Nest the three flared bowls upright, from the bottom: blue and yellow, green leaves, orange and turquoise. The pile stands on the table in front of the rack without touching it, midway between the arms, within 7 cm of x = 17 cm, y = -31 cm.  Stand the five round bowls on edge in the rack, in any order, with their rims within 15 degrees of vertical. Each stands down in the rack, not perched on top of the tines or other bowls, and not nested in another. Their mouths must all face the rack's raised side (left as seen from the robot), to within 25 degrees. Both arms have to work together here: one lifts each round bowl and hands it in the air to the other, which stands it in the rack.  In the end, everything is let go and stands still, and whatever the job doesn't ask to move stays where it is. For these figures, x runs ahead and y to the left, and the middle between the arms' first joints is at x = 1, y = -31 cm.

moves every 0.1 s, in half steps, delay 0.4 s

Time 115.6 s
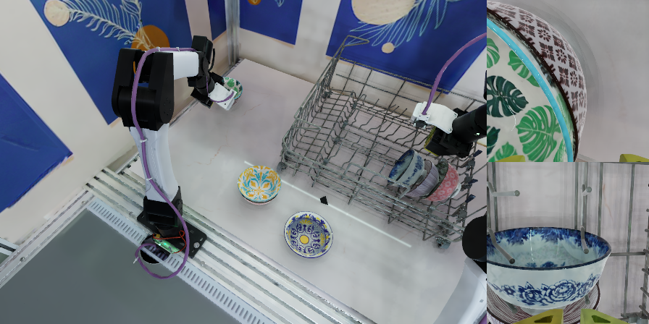C555 R615633350488594533549477584006 L476661429517587546449548429038

hold
hold
L498500501500498500463
L498500501500498500463
L498500501500500500485
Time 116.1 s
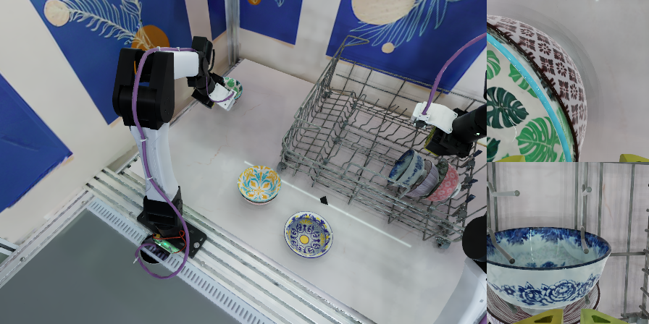C555 R615633350488594533549477584006 L477662429519587545449548429038

hold
hold
hold
hold
hold
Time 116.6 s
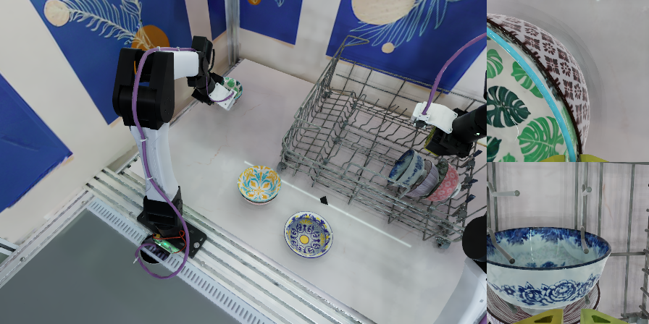C555 R615633350488594533549477584006 L477662429519587545449548429004

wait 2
L499474498
L499444498
L501404497
L503372498
L511380473509500499498
L518402443509500499498
L522422416506498498498
L527436406506498498498
L531450405508498497498
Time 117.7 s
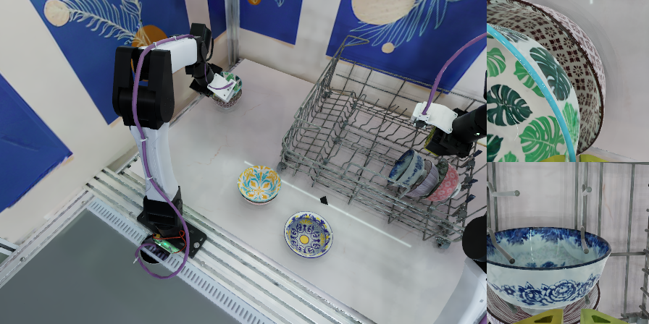C555 R615633350488594533549477584006 L477653429519589541449545427003

L529462406508496497498
L520466432509494496498
L520466436511494495498
L521468434511492495498
L524470420511494495498
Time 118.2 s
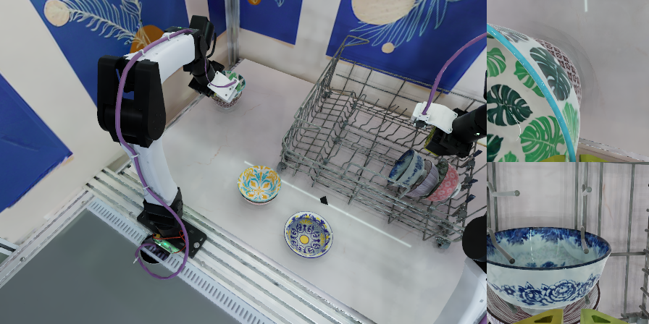C555 R615633350488594533549477584006 L480644414519590540447543427003

L521468438513494494498
L519470437513492494498
L519474435512492497498
L522478421509492496498
L516476437511492495498
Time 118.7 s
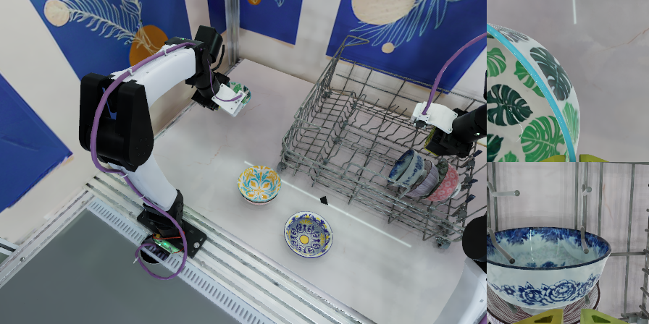C555 R615633350488594533549477584006 L485642398520590538447543426003

L513478439511490495498
L512482435511490495498
L518484421508490494498
L511482440508490494498
L509482441510488493498
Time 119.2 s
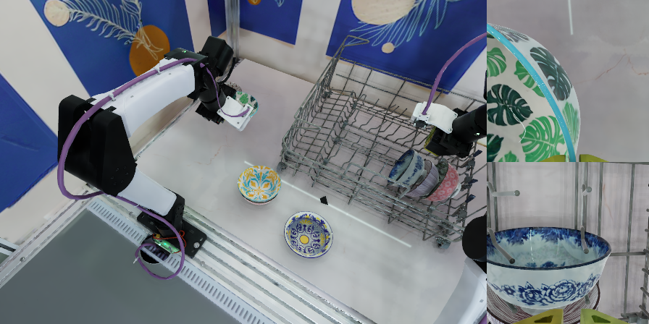C555 R615633350488594533549477584006 L489640384520590539447543427003

L509486437510486493498
L515488421508488494498
L506486441510488493498
L503486446510484493498
L503490443510482493498
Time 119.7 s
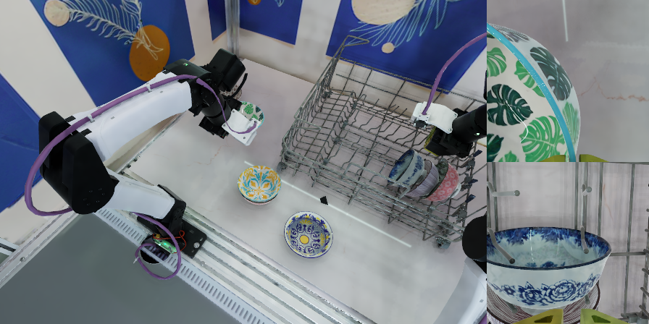C555 R615633350488594533549477584006 L493639371520590539447543427003

L510490428510484493498
L504490447509484492498
L500490452509482492498
L502488448511480491498
L509486434511484491498
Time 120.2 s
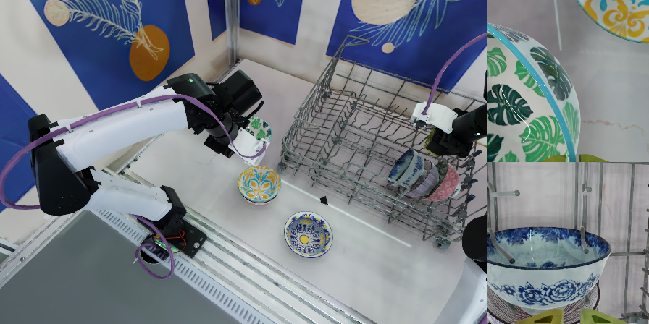C555 R615633350488594533549477584006 L498638355521590538445543428003

L508484454509482489498
L514484462511478488498
L527482461513478487498
L539480446512482485498
L532480465511484483498
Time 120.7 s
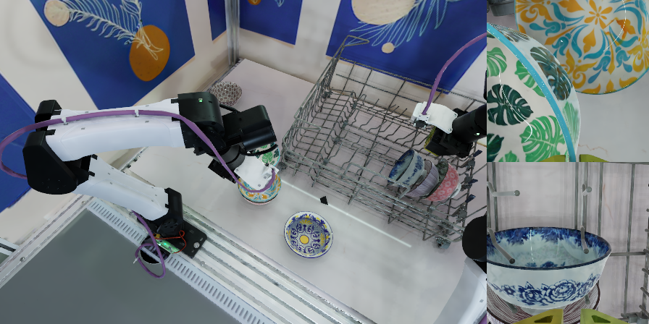C555 R615633350488594533549477584006 L501639338521591536443541429003

L537480469511482483498
L543482467511484483498
L557486455512486485498
L546486468511488483498
L550486470510488482498
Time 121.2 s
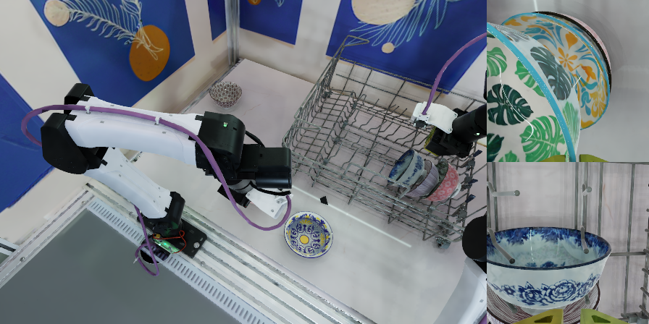C555 R615633350488594533549477584006 L507641326519591537446541427003

L555484466508488480498
L567486453510492482498
L553486465510492482498
L553486465510492482498
L558486461508492480498
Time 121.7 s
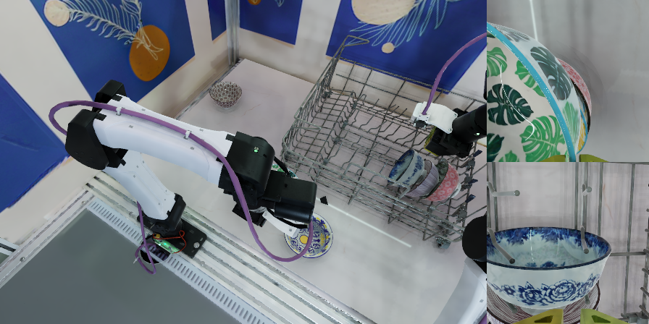C555 R615633350488594533549477584006 L514642316517591538448541425003

L572486450508494480498
L555488464510494482498
L553492465508494483498
L556494461508494483498
L561496458508496483498
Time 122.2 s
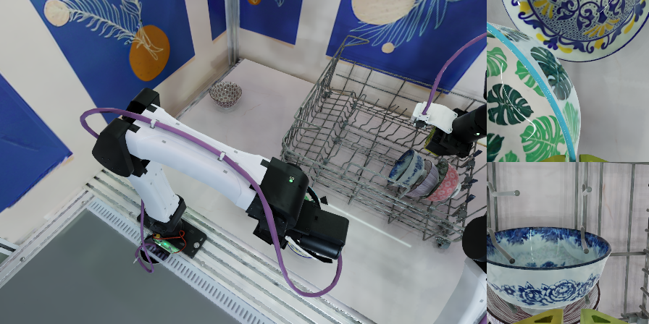C555 R615633350488594533549477584006 L525644305517591538450541424003

L542514472509496485498
L523528492509496485498
L515534505509496485498
L512544507509498485498
L512532507509498485498
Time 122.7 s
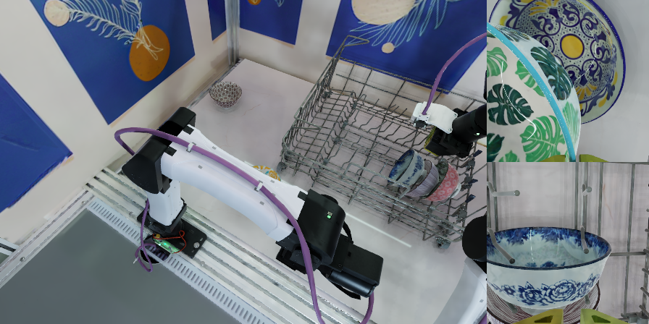C555 R615633350488594533549477584006 L534648296517591538451541423003

L515526505509498485498
L517522503509498485498
L515522505509498485498
L512518507510498486498
L510514508510500486498
